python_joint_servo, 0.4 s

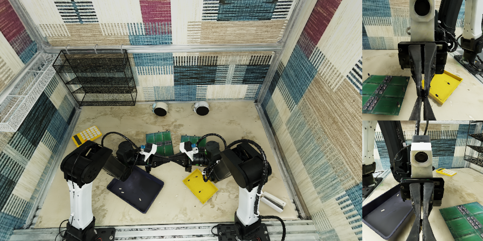R joints 24 109 30 76 -63 -1, 278 -26 129, 8 100 -2, 100 -8 -3, 4. L joints -26 119 39 79 69 0, 279 -4 110, -8 -100 -1, -100 8 3, 3. Camera -127 -61 884, 63 -1 -77, -3 -100 -1
right.servo_j([0.415, 1.904, 0.532, 1.322, -1.092, -0.024])
right.gripper.move(0.004)
left.servo_j([-0.459, 2.082, 0.685, 1.371, 1.198, 0.008])
left.gripper.move(0.003)

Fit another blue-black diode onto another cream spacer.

right.servo_j([0.406, 1.848, 0.528, 1.267, -1.096, -0.048])
right.gripper.move(0.055)
left.servo_j([-0.462, 2.079, 0.682, 1.381, 1.199, 0.008])
left.gripper.move(0.000)
